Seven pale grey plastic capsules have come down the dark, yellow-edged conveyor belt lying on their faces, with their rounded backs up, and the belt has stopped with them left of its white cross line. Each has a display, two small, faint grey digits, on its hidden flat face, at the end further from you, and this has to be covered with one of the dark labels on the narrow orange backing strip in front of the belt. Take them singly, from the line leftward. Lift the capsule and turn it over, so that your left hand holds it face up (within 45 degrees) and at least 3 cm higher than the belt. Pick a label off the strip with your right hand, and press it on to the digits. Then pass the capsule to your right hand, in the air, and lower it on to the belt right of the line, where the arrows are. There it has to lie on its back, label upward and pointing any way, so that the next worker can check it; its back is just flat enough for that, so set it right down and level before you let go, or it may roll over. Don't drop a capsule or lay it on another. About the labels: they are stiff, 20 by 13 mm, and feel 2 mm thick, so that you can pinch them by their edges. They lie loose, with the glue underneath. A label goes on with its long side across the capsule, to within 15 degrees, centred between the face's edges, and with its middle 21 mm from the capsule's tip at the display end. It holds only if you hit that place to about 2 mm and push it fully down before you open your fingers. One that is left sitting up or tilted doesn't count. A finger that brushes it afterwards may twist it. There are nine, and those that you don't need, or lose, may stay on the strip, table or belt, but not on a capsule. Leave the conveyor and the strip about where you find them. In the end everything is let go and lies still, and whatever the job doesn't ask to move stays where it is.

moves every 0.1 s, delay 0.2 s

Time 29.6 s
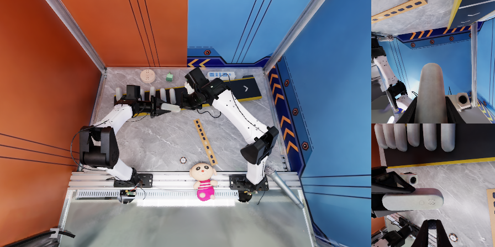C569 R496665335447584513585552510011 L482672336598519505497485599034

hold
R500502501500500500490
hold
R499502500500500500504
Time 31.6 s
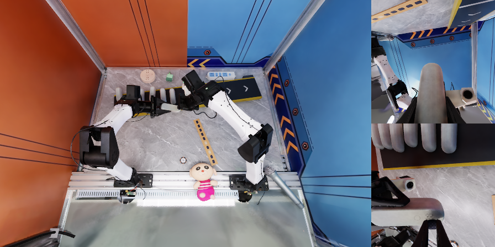C569 R493671337448584512585551510011 L483672336598518505498485599034

hold
R500498500500500501490
hold
R500498500500500501504
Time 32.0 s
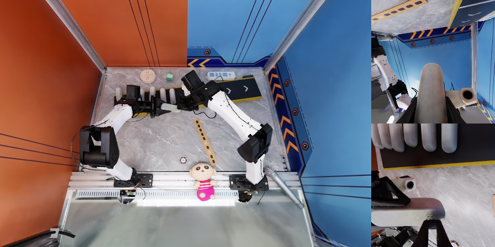C569 R493671337448584512585552510011 L483672336598518505498485599034

hold
R500498500500500500490
hold
R499499500500500500504
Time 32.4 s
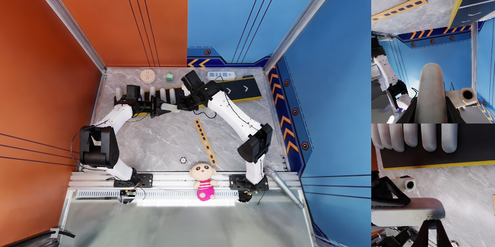C569 R493671337447584512585552510011 L483672336598518505498485599034

R499501499
R498504500500500500490
R496506500
R494510500500500500504
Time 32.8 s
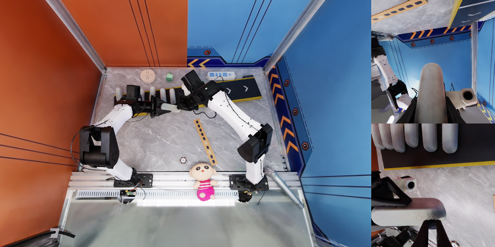C569 R493671337447584513585552510011 L483672336598518505498485599034

R492514501
R492517500500500499490 L501498500
R492519500 L501498500
R492516501500499499504 L503496499
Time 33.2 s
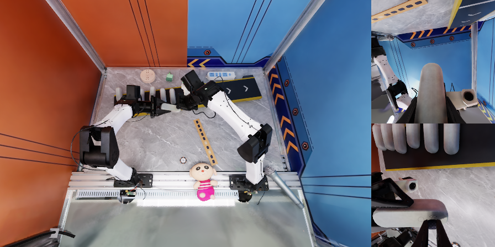C569 R491672337447584513585552510011 L482672336598518505497485599034

R494512501 L504494499
R495510500500499499490 L504493499
R495510500 L504494499
R497507499500499499504 L503495499
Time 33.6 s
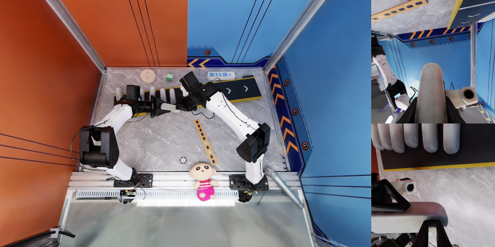C569 R491673337447584513585552510011 L482672337598519506497488599034

R498505499 L502496499503500500490
R500502498500499500490 L501497499503501500490
R501500498 L500498499503501500490
R501499497500499500504 L501498499
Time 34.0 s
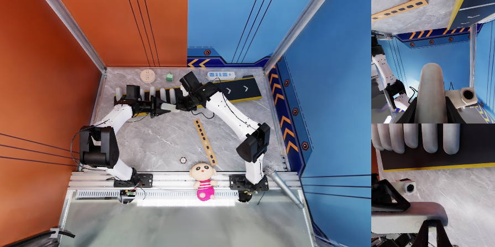C569 R491673337447584513585552510011 L482672337598519506497488599034

R501499498 L501498499
R501499498500499500490 L501497500
R501499498 L500497500
R501499498500499500504 L501497500
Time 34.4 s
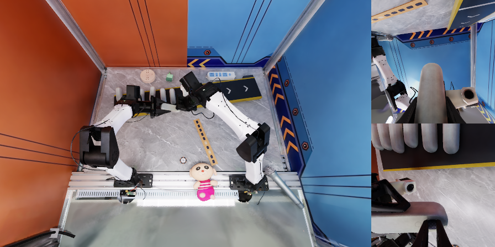C569 R491673337447584513585552510011 L482672336598519506497486599034

L501497500
R500499499500500500490 L501497500
L501497500
R501499499500500500504 L501497500
